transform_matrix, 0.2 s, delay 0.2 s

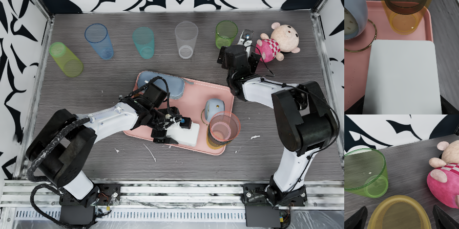R 505 -220 75, 84 -23 -49, -27 -96 0, 88. L 214 12 27, -15 -62 -77, -98 21 2, 78. Camera 2 1 873, 31 3 -95, 0 -100 -3
right matrix: 0.475 -0.266 0.839 0.505 -0.132 -0.964 -0.231 -0.220 0.870 -0.001 -0.494 0.075; gripper: 0.088
left matrix: -0.154 -0.977 -0.148 0.214 -0.756 0.213 -0.619 0.012 0.636 0.017 -0.771 0.027; gripper: 0.078

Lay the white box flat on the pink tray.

right matrix: 0.486 -0.265 0.833 0.504 -0.132 -0.964 -0.230 -0.219 0.864 0.002 -0.504 0.072; gripper: 0.089
left matrix: -0.154 -0.977 -0.148 0.214 -0.756 0.213 -0.619 0.012 0.637 0.016 -0.771 0.027; gripper: 0.071
